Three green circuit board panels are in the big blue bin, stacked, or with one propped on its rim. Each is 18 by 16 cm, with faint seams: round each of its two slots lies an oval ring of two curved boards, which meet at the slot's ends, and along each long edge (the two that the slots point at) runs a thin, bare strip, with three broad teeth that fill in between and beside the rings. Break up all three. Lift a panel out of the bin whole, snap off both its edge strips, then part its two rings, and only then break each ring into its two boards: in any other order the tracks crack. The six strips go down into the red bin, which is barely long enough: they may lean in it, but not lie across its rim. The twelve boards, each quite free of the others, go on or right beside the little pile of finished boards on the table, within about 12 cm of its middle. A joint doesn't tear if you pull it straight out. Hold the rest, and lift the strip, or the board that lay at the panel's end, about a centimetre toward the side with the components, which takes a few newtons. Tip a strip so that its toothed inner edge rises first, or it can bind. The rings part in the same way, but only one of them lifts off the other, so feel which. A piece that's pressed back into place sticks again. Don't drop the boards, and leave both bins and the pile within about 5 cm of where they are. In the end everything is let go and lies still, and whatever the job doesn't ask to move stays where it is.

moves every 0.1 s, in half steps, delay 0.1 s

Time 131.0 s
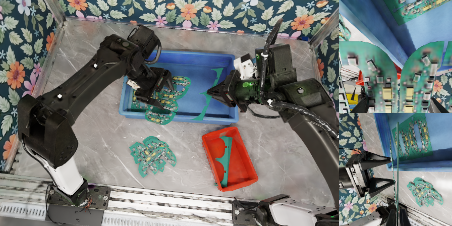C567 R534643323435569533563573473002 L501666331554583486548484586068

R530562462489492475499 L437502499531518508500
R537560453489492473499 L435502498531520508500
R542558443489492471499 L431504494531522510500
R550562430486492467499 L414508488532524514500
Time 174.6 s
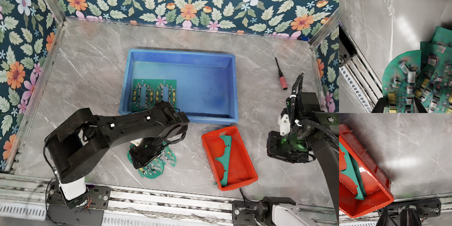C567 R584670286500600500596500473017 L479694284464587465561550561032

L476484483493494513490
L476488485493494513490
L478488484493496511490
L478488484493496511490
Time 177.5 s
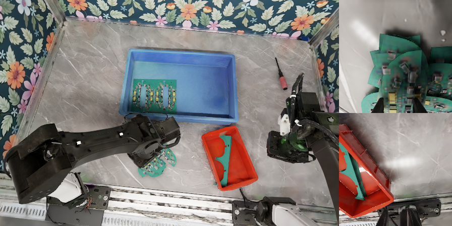C567 R584670286500600500596500473017 L484702291493600496575508566032

L529504521513508490510
L529504521513508490507
L522504518511508493500
L518504512507506495500
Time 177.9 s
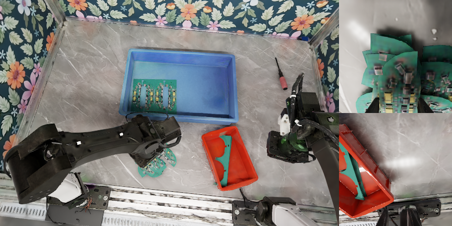C567 R584670286500600500596500473017 L487702293496600499576504564043

L511502509506504497500
R478480503505502507500 L507484505
R459462507510506513500 L502468504
R429432512515510524500 L501432512500508500540
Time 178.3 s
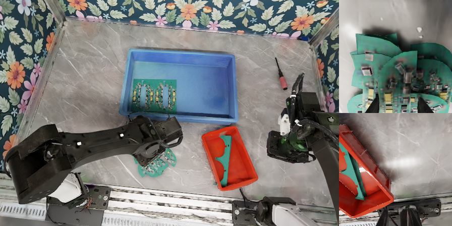C567 R583669287499600501596501472017 L488702294497600502578502563043

R405412513520512532500 L503398522498514500540
R393402511521516540500 L500374534498524500523
R388400507519518542500 L489368542496528502500
R400412504515520541500 L479404547495530507500
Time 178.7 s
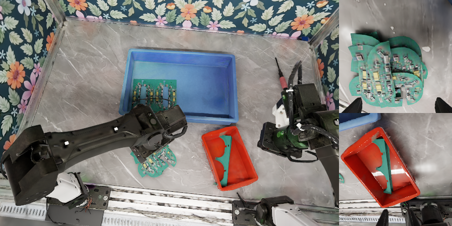C567 R568654291484598515594520471017 L493685300501600504583497555082

R410424503512518535500 L474438549491530509500
R420432503510518533500 L476464551489528511500
R446450504507514523500 L482484534489522509500
R447448508511514525500 L491492541491522507500
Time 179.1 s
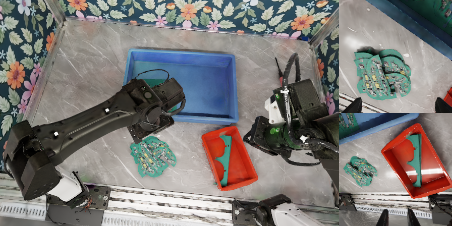C567 R556644291471593521588535468017 L491677310500600504589499545082

R441444515513514525500 L494494553492524503500
R426430519517512528500 L499494577494524501500
R444442519517510524500 L499498557494518501500
R444444523515512524500 L500498554494520501500
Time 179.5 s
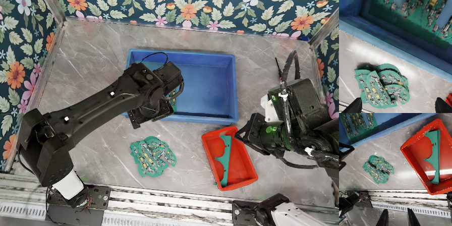C567 R547637291463589528583545466017 L490677321498600503593500536082

R440444523515512524500 L503496560492522501500
R426428523519512528500 L507494578494526499500
R445440525517510522500 L501498558494518499500
R455448525516512520500 L498502553492520499500
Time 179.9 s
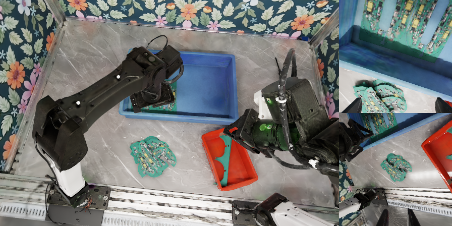C567 R538630292454583532576555467017 L491677332499600504596500527082

R459452527516514518500 L501502556492522499500
R453448526516512518500 L506502572492524499500
R465454524516510516500 L500526570492526499500
R479466523513508511500 L499548559490528499500
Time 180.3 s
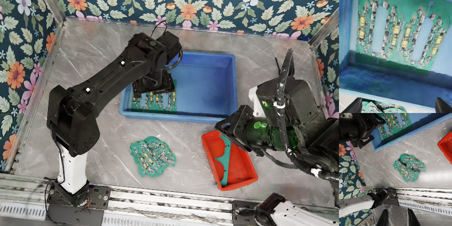C567 R533625293451579537571561465017 L492678344499600503599501516082

R490478517511506507500 L499552542490526499500
R490482515509504505500 L506558536494524497500
R489482513509502505500 L510554531497520494500
R489482513509502505500 L509552529499516492500
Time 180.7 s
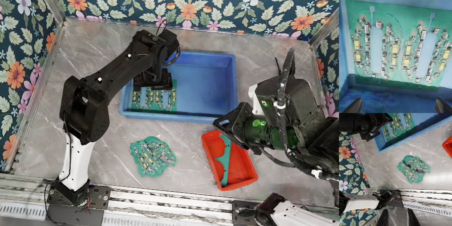C567 R533624294451578539570562464017 L492687349496600500600504504082

R491484511509500505500 L507554523497512494500
R495488509506500503500 L504552518495508495500
R496494504 L504546514495506495500
L503538510495504495500
